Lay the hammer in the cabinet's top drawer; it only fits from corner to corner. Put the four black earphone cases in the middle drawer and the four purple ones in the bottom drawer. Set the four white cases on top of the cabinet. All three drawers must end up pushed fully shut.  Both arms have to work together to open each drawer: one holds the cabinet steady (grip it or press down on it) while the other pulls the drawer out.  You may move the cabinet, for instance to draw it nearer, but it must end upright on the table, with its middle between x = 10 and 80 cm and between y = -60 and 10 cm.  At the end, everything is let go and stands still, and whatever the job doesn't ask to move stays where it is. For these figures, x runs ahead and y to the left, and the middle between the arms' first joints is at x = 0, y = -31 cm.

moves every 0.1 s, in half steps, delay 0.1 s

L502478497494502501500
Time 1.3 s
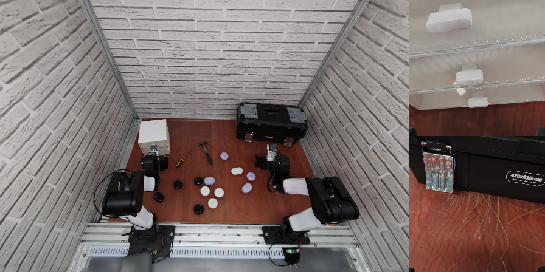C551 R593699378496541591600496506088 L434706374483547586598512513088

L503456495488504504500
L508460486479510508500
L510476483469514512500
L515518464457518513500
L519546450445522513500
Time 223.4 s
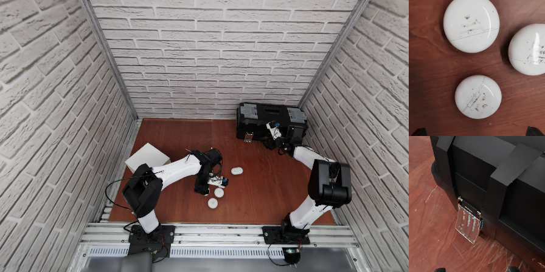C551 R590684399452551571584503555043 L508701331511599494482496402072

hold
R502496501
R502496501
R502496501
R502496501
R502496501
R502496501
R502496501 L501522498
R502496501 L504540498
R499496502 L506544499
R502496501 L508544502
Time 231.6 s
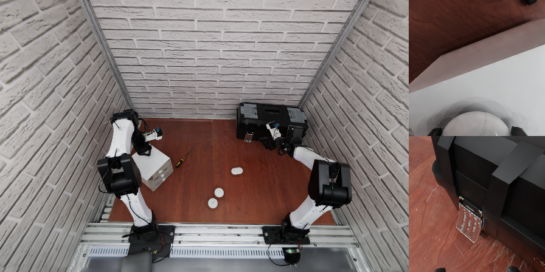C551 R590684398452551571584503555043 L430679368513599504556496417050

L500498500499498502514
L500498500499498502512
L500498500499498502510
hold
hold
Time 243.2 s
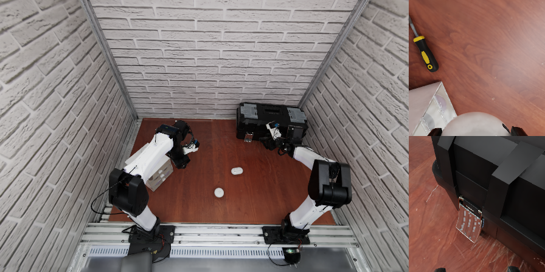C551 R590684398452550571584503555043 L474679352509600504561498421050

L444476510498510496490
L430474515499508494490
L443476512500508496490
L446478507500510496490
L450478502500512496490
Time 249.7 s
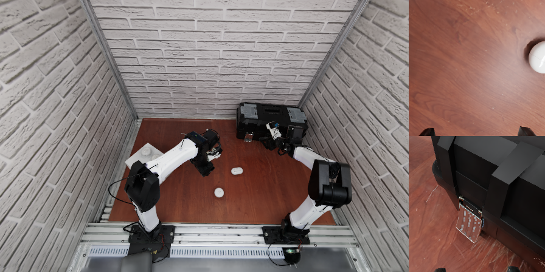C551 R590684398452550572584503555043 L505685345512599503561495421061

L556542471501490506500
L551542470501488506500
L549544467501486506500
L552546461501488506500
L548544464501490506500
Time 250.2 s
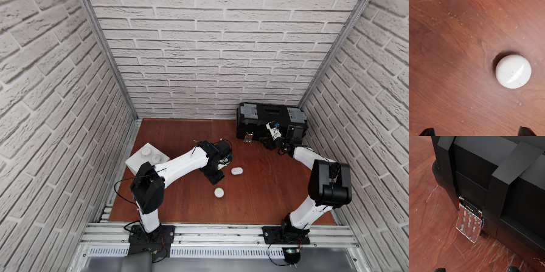C551 R590684398452550572584503555043 L516689336512599504562495422061

L535548477502490504500
L523550489504488505500
L517552492504490505500
L518548494504492505500
L517544496504494505500
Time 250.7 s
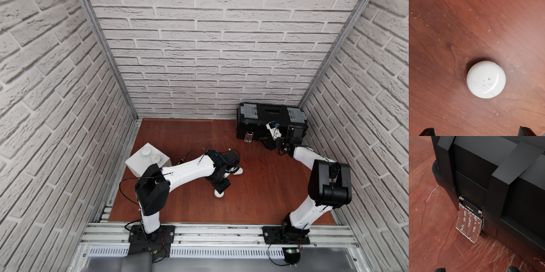C551 R590684398452550572584503555043 L522694330512599503564495423061

L514540499504494505500
L513540498503496507500
L510540499503496507500
L509540496503496507500
L507538497503496507500
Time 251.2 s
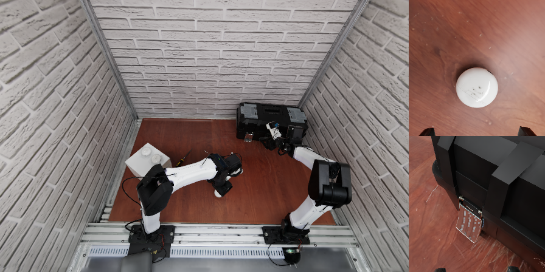C551 R590684398452550572584503555043 L524697328513599504565495424061

L504532500503496507500
L502528504503496507500
L500526504503496507500
L500526504503498507500
L498526503502498508500
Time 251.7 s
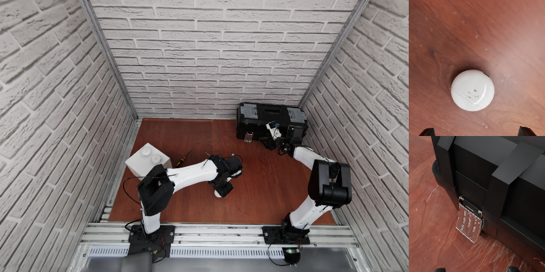C551 R590684398452550572584503555043 L525699327513599504565495425061

L498522503503498507500
L499514502
L499504502
hold
hold
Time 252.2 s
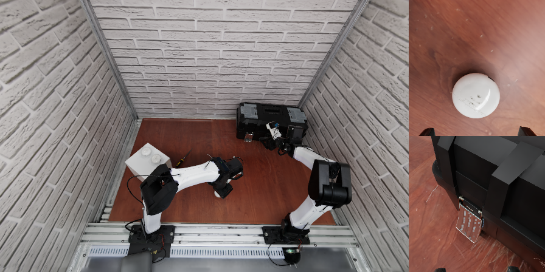C551 R590684398452550572584503555043 L525702327510599505566498425061

hold
hold
L503520502500500500512
L505536503500500500512
L505542503499500502507
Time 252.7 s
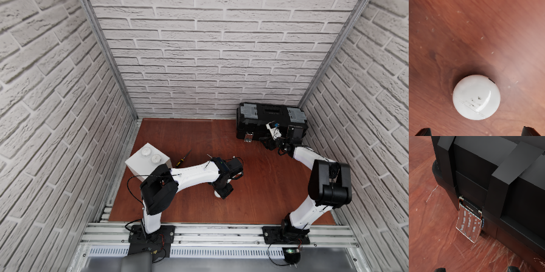C551 R590684398452550572584503555043 L525703328510599506566498425069

L506542506
L507534507
L507530507
L506526506
L506522506
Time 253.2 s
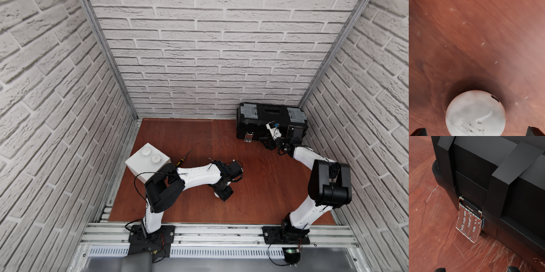C551 R590684398452550572584503555043 L525710328509599505566498425073

L505520508
L503520507
L501522506
L500518504
L500512504
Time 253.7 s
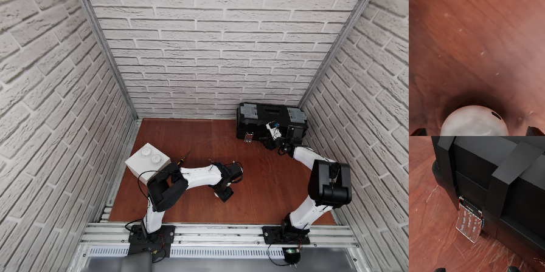C551 R590684398452550572584503555043 L526714328509599506566498425073

L500506504
L498504503
L498504503
L497504501
L497504501
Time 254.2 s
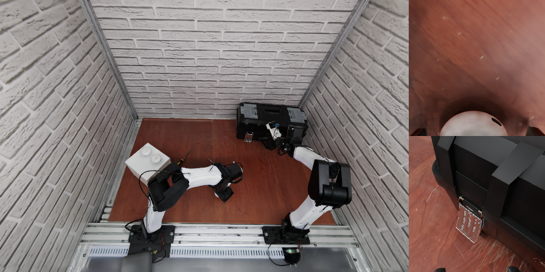C551 R590684398452550572584503555043 L527715329510599506566498425073

hold
hold
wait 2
L500500500500500500460
L500500500500500500460
L500500500500500500460
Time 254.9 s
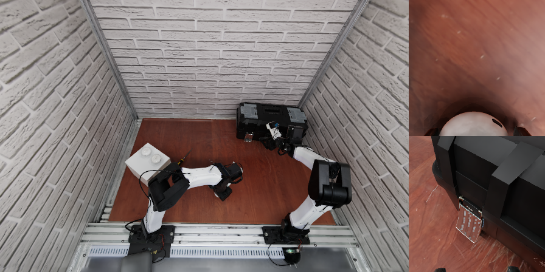C551 R590684398452550572584503555043 L526715328509599506566498425052

L500500500500500500460
L500500500500500500460
L500500500500500500460
L488464504
L477428507
L465386511
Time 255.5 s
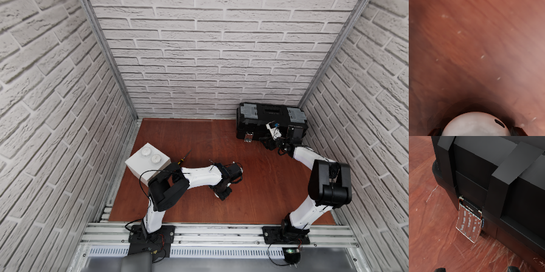C551 R590684398452550572584503555043 L526715329508600505566498425050

L461346514
L454330521504502490490
L440340524501504494490
L427384528
L423422530496508502490
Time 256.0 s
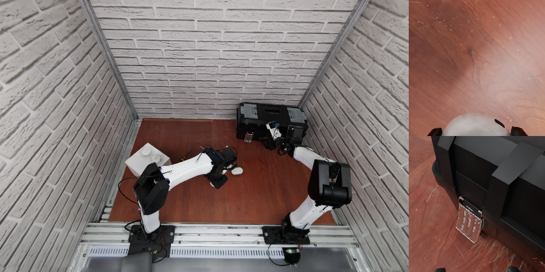C551 R590684398452550572584503555043 L518692336511599508568499426050

L425444531497510501490
L450454516499510497490
L456446522504510493490
L453440527505510491490
L443436535506510490490
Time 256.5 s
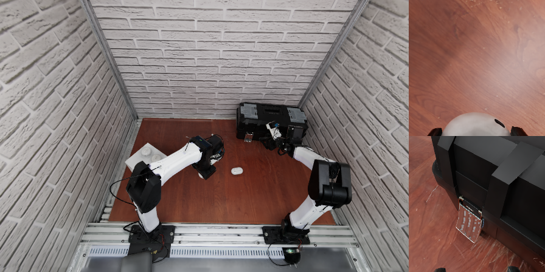C551 R590684398452550572584503555043 L504687343507600505567499426050

L455444527506508490490
L454444521508510491490
L452444517507512493490
L440440524508510491490
L452444520508508491490
